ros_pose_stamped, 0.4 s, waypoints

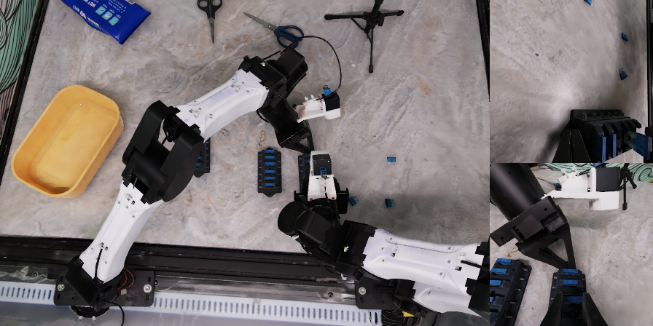R 233 -126 63, 89 1 -45, 4 -100 7, 17. L 296 -120 19, -42 -58 -70, -81 -11 57, 0. Camera -2 -5 845, 31 3 -95, 1 -100 -3
right_pose: {position: {x: 0.2326, y: -0.1256, z: 0.0634}, orientation: {x: 0.850, y: 0.036, z: 0.526, w: 0.018}}
right_gripper: {position: 0.0173}
left_pose: {position: {x: 0.2965, y: -0.1198, z: 0.0186}, orientation: {x: 0.744, y: -0.544, z: 0.005, w: 0.389}}
left_gripper: {position: 0.0000}

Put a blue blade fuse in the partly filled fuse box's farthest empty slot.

right_pose: {position: {x: 0.2396, y: -0.1219, z: 0.0718}, orientation: {x: 0.834, y: 0.014, z: 0.552, w: -0.001}}
right_gripper: {position: 0.0023}
left_pose: {position: {x: 0.2976, y: -0.1066, z: -0.0060}, orientation: {x: 0.763, y: -0.541, z: -0.014, w: 0.354}}
